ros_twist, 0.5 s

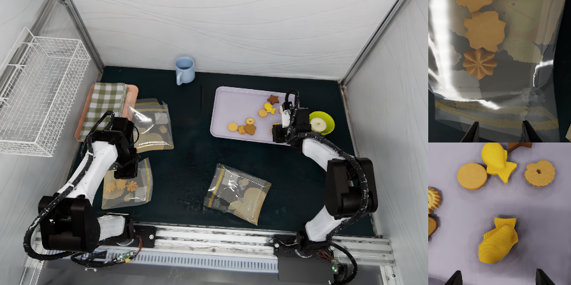R 426 -240 67, 62 12 -78, 18 -98 -1, 58. L 203 303 94, 2 0 -100, 99 13 2, 33. Camera -117 14 961, 47 1 -88, 6 -100 2

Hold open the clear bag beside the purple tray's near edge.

right_twist: {linear: {x: 0.000, y: 0.000, z: 0.000}, angular: {x: 0.00, y: 0.00, z: 0.00}}
right_gripper: {position: 0.059}
left_twist: {linear: {x: 0.000, y: 0.000, z: 0.031}, angular: {x: 0.00, y: 0.01, z: 0.00}}
left_gripper: {position: 0.034}
